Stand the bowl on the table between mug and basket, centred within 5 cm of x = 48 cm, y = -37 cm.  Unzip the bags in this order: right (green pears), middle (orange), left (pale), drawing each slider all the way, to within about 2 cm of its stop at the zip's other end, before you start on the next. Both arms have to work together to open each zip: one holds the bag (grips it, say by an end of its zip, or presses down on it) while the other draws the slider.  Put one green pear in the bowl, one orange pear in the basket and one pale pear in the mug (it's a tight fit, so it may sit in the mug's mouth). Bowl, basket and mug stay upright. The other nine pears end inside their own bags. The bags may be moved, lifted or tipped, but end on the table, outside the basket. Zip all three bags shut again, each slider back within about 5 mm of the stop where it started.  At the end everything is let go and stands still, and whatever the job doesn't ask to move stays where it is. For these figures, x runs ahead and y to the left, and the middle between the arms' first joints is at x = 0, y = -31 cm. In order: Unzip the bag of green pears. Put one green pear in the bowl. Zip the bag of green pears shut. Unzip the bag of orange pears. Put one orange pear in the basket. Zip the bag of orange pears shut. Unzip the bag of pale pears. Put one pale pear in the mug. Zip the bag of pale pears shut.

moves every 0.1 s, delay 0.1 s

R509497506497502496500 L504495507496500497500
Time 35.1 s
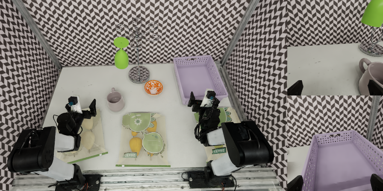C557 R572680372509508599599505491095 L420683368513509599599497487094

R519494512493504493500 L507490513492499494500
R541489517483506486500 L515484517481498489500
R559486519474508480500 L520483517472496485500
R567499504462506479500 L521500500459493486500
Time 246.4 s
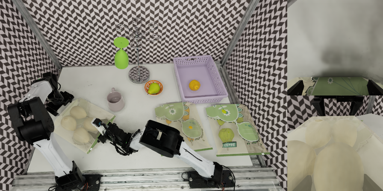C557 R427707340414520547548500588069 L382705366489599506550500587092

R499499505 L514504485494501494500
R499499505 L514504485494501494500
R499499505 L514504486494501494500
R499499505 L514504485494502494500
R499499505 L514504485494501494500
R499499505501502500460 L514504485494501495500
R499499505501502500460 L514504485494501494500
R499500504501502500460 L514503486494501494500
R500501504501501500460 L515503486494501494500
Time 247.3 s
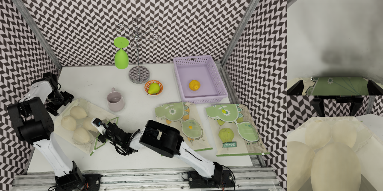C557 R427707340414520547548500588058 L382705366489599506550500587092

R500501504501501500460 L514503485494501494500
R500501504501501500460 L514503485494501494500
R500501504 L515503486494501494500
R500501504 L514503485494501494500
R500501504 L514503485494501494500
R500501504 L514503485494501494500
R500501504 L507501491495501496500
R500500503 L499498497496501497500
R500501501 L487493505498500498500
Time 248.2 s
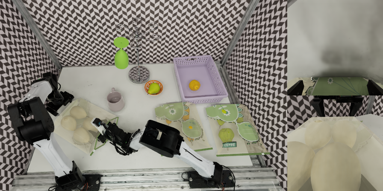C557 R427707340414520547548500588058 L382705366489599506550500587092

R501503499 L475490514500500500500
R502504498 L478481513
R503506497 L481471509502499503500
R502505497 L491455504503499503500
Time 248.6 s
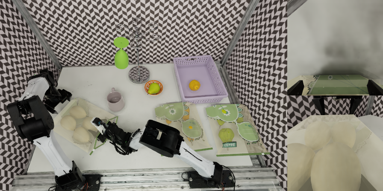C557 R426706340414519548548500587058 L380701367493600503551501586092

R503505497 L498445501503499503500
R503505497 L509455492502499502500
R502505497 L519467483502499501500
R502505497 L535482471501499499500
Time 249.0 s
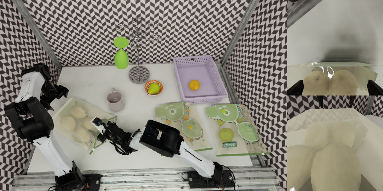C557 R427706341414519548549500587058 L382691366493600501551502586092

R503505498 L545493465501498497500
R503504499 L545500468502497497500
R502502499 L540502476504496498500
L523510492507495500500
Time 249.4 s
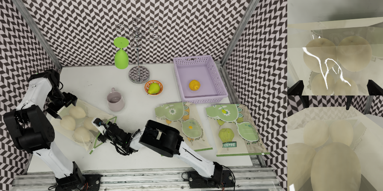C557 R427707341415519549550500587058 L398691351499600494554506584092

L510518503508494501500
L499525509507494502500
L496529510505495502500
L495527508503496502500
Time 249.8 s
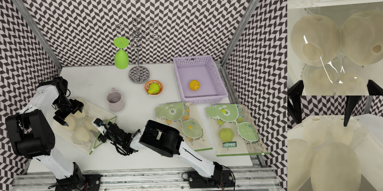C557 R428708341415520549550499587058 L405697346502600493553505585092

R498495500 L495532502498497502500
R502495498 L495531502497497502500
R506496496 L495530502497497501500
R510496494 L494530502497497502500
